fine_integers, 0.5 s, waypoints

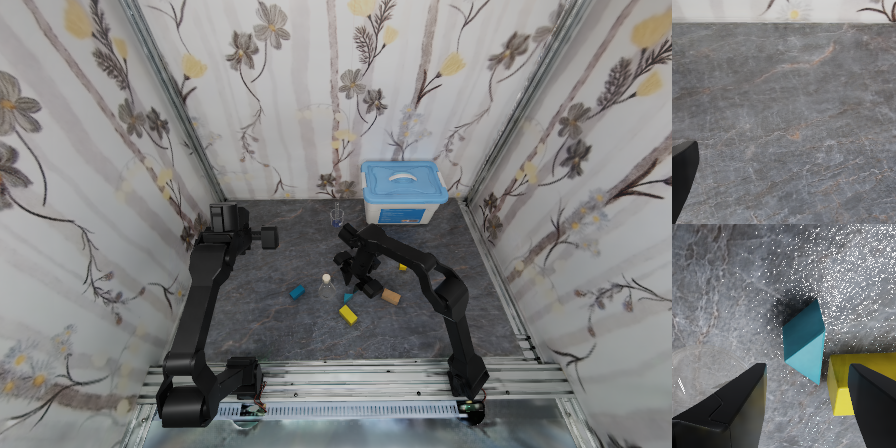R 280 3 67, -23 24 -94, -78 -62 3, 34. L 347 304 290, 77 0 -64, 0 -100 0, 86. Camera -121 64 894, 63 -1 -77, -1 -100 0
27978,340,6652,-26902,13047,4735,3391,34676,30382,29036,-28412,-10,-13329,8600

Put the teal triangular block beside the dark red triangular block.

27472,730,6505,-26762,12937,5051,3412,34673,30383,29019,-28399,-11,-13353,8600
